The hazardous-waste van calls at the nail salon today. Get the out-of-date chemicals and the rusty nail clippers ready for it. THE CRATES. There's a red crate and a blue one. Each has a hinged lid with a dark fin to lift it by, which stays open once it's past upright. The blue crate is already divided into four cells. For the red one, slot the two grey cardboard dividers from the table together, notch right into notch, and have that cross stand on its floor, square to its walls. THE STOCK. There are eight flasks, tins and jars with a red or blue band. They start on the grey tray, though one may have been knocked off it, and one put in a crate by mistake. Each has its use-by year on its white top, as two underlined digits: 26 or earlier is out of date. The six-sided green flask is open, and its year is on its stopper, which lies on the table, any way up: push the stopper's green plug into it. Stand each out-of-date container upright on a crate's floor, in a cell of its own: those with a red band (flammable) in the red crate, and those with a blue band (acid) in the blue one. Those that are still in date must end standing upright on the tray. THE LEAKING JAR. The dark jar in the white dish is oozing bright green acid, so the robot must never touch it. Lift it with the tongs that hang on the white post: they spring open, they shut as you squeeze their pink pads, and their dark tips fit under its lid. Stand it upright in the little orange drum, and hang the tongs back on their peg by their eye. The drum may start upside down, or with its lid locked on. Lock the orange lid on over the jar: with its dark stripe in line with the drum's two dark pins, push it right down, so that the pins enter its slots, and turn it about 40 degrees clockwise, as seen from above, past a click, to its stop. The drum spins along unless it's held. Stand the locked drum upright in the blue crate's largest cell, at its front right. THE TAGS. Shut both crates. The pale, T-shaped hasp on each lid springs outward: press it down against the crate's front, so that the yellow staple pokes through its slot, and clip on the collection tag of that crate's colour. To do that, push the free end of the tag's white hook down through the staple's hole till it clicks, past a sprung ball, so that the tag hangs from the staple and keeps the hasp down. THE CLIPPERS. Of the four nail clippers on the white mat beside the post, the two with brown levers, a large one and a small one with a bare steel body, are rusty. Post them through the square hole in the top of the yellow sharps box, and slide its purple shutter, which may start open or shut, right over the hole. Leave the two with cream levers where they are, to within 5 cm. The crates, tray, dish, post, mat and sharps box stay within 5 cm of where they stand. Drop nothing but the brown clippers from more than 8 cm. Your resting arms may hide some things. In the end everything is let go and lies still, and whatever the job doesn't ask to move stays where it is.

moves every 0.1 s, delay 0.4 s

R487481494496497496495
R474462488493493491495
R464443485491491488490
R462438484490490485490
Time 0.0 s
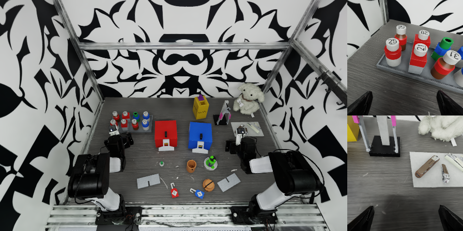C551 R589711378507553585600491497089 L421703380475541588595493530089

R462460476485493482490
R460481468481494480490
R464494468482496480490
R472494473487498483490
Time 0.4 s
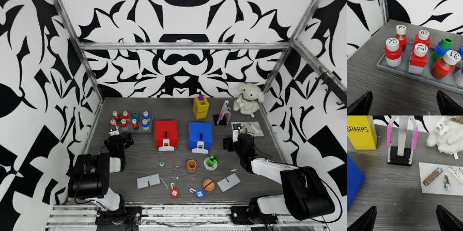C551 R579695377502553585599486506080 L421703380475541588595493530089

R477492480491500485490
R488495487494502489491
R484491489496502490495
R479488489498501490500
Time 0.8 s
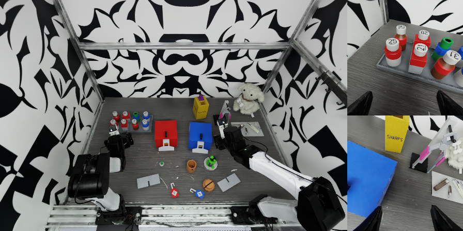C551 R561684371499562579594473522065 L421703380475541588595493530089

R470484489498499490500
R477486491499500492500
R480490492500500491500
R478494490500499489500
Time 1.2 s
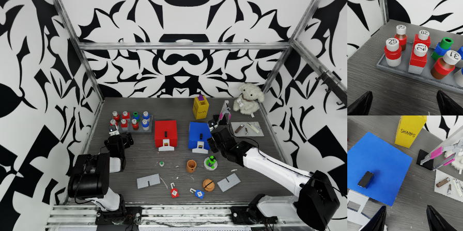C551 R552683366504567574589464528055 L421703380475541588595493530089

R469495488500497487500
R476494491501498490500
R478496492502498489500
R478498492503498488500
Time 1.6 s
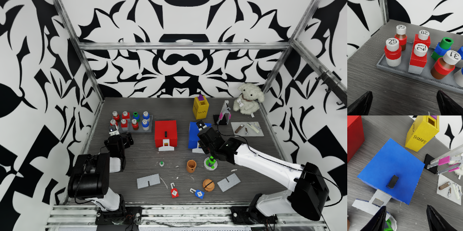C551 R541680363505568573584457534055 L421703380475541588595493530089

R469499491503496486500
R476498492503496489500
R478502494503496488500
R478505496504496487500
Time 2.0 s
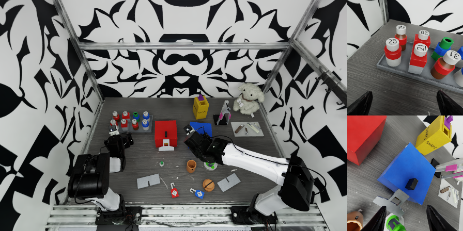C551 R530680359507569572576449541055 L421704380475541588595493530089

R469509496505494486500
R467516495506491485500
R469519496507491484500
R472517501508491485500
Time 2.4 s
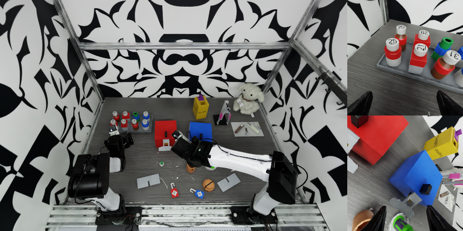C551 R520682356509568573567442546055 L421704380475541588595493530089

R477509504507494490500
R479505504507494492500
R481502505507495494500
R481503504507495494500
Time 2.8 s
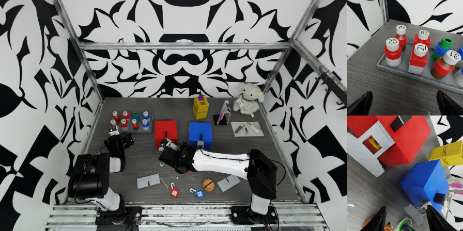C551 R509691353511565575553432551055 L421704380475541588595493530089

R483505503506496494500
R486503503506496495500
R488500503506497496500
R489498503506498497500
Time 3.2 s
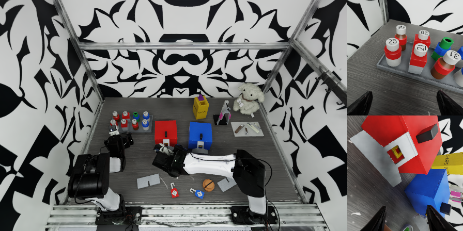C551 R503696353511562578543427552055 L421704380475541588595493530089

R489499503505498496500
R489500503505498496500
R490500503505498496500
R493498502504499497500
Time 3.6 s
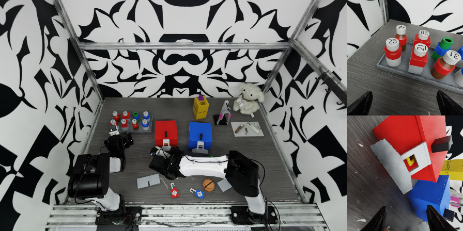C551 R500699353510560579538424553055 L421704380475541588595493530089

R495496502504499498500
R496494503504500499500
R497494503504500499500
R498494503504500499500
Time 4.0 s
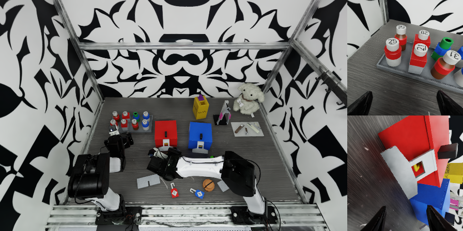C551 R497701353510559580534422552055 L421704380475541588595493530089

R498495502504500499500
R498495502503500499500
R498497501
R499499501
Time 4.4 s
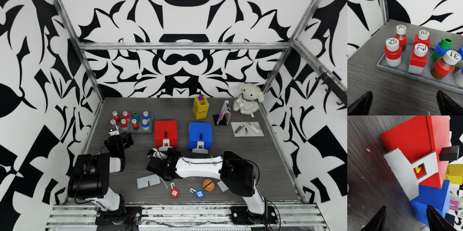C551 R497701353510558581534422552055 L421704380475541588595493530089

hold
hold
hold
hold
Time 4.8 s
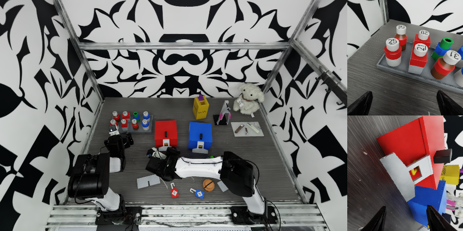C551 R496699354510556582533420550055 L421704380475541588595493530089

hold
R500504505
R499506510
R499510516
R500512520
R501513525
R502514525
R501512517499500501495
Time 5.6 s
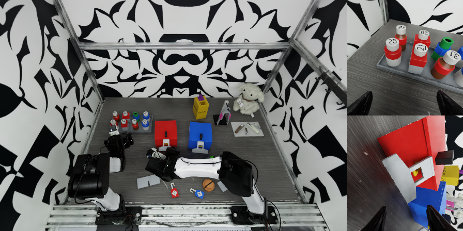C551 R495700354510555583532419550055 L421704380475541588595493530089

R500510508498500501495
R500507502498499501490
R500505501498499501490
R500504501498499502492
